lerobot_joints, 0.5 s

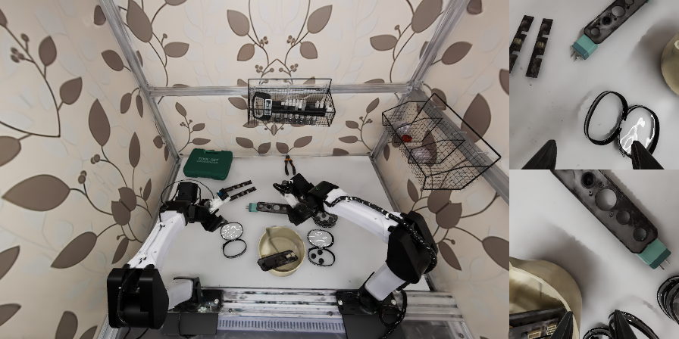R joints 39 95 72 -52 -1 4, 270 -73 129, 21 20 -96, 58 -81 -4, 31. L joints -2 69 49 -46 28 45, 267 219 150, 36 -48 -80, -79 -61 1, 62. Camera -145 48 887, 66 4 -75, 1 -100 -4
{"right_j1.pos": 38.8, "right_j2.pos": 94.5, "right_j3.pos": 72.5, "right_j4.pos": -52.1, "right_j5.pos": -1.1, "right_j6.pos": 4.1, "right_grip.pos": 33, "left_j1.pos": -1.5, "left_j2.pos": 69.3, "left_j3.pos": 49.2, "left_j4.pos": -46.0, "left_j5.pos": 28.1, "left_j6.pos": 45.2, "left_grip.pos": 67}

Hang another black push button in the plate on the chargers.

{"right_j1.pos": 41.6, "right_j2.pos": 79.2, "right_j3.pos": 62.0, "right_j4.pos": -55.9, "right_j5.pos": 4.4, "right_j6.pos": 25.1, "right_grip.pos": 33, "left_j1.pos": -1.5, "left_j2.pos": 69.3, "left_j3.pos": 49.2, "left_j4.pos": -46.0, "left_j5.pos": 28.1, "left_j6.pos": 45.2, "left_grip.pos": 68}
